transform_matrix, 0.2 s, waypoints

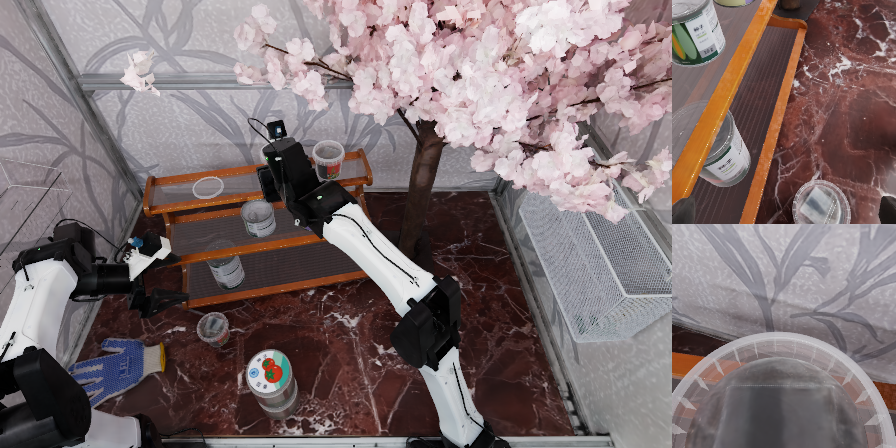R 495 60 335, 86 32 -40, 35 -94 0, 58. L 296 266 220, 34 -76 -54, -91 -41 0, 93. Camera -112 -58 887, 63 0 -77, -1 -100 0
right matrix: 0.377 0.347 0.859 0.495 0.142 -0.938 0.316 0.060 0.915 0.003 -0.403 0.335; gripper: 0.058
left matrix: 0.224 -0.912 0.345 0.296 -0.496 -0.411 -0.765 0.266 0.839 0.000 -0.545 0.220; gripper: 0.093

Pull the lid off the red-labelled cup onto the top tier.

right matrix: 0.366 0.348 0.863 0.497 0.129 -0.937 0.324 0.063 0.922 -0.007 -0.388 0.339; gripper: 0.053
left matrix: 0.224 -0.912 0.345 0.296 -0.495 -0.411 -0.765 0.266 0.839 0.001 -0.544 0.220
